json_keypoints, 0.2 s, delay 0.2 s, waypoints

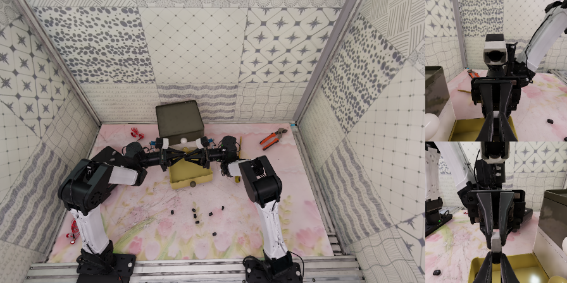R 385 40 163, -20 98 3, 98 20 -3, 11. L 382 57 191, 20 -98 5, -98 -20 1, 9. Camera -91 -79 908, 61 2 -79, 4 -100 1
{"right": {"points": [409.2, -77.4, 159.0, 370.1, 37.0, 163.2, 400.3, 43.2, 162.2]}, "left": {"points": [357.9, 174.3, 185.4, 368.2, 54.0, 191.3, 396.4, 59.8, 191.0]}}

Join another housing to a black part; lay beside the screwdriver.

{"right": {"points": [409.0, -77.1, 160.1, 375.6, 38.5, 164.2, 395.2, 42.4, 163.6]}, "left": {"points": [356.4, 174.2, 183.5, 356.4, 51.5, 189.5, 407.6, 62.6, 188.9]}}
